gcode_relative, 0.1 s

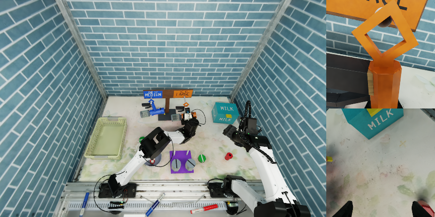R 261 -341 187, 59 -9 -80, -53 -79 -30, 72. L 476 -118 124, 100 0 -7, 2 -98 20, 23. Camera -128 61 883, 64 -1 -77, 0 -100 1

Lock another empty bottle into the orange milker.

T1 G91 G1 X-0.1 Y0.4 Z-0.1 A-0.1 B-0.2 C-0.1 S72.7
T2 G91 G1 X0.2 Y0.4 Z-0.4 A0.0 B0.0 C0.0 S0.0
